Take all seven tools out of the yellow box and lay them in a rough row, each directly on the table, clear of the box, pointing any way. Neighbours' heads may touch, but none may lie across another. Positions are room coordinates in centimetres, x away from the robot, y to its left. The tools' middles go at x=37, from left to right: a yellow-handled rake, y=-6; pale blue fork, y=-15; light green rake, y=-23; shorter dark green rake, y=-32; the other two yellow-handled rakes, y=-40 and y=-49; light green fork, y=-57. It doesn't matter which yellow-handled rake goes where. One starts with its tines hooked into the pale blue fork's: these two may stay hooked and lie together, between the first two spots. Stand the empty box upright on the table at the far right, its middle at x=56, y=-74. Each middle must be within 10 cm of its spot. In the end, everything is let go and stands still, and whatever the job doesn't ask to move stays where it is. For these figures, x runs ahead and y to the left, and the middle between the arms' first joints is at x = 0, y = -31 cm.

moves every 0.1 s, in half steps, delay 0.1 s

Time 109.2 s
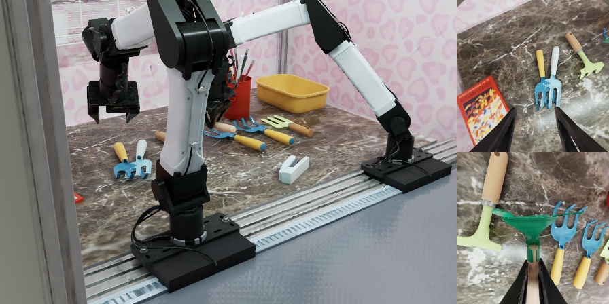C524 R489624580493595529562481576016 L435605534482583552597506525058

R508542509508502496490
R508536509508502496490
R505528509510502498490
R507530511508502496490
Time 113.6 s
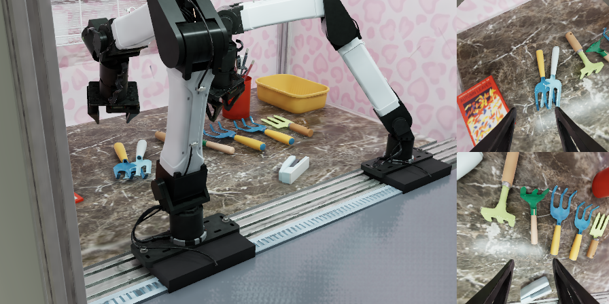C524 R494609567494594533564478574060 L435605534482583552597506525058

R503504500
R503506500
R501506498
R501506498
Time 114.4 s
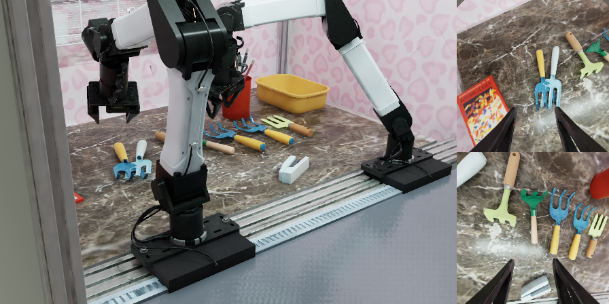C524 R494609567494594533563478574060 L435605534482583552597506525058

R500506500
R500504500
R500504500
R500504500
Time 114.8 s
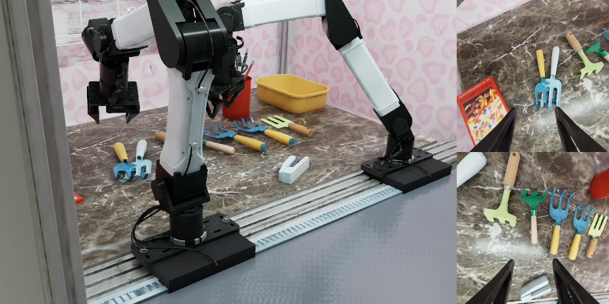C524 R494609567494594533563478574060 L435605534482583552597506525058

R500504500
R500504500
R500504500
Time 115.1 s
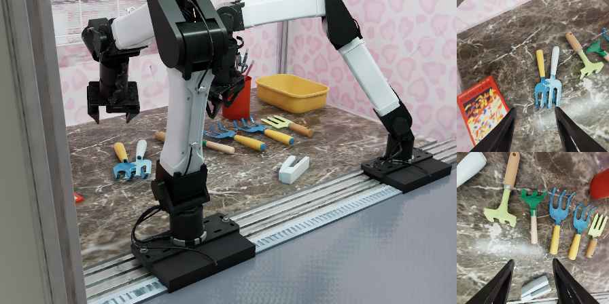C524 R494609567494594533563478574060 L435605534482583552597506525058

R500504500
R500504500
R500504500
R500504500
R500504500
done
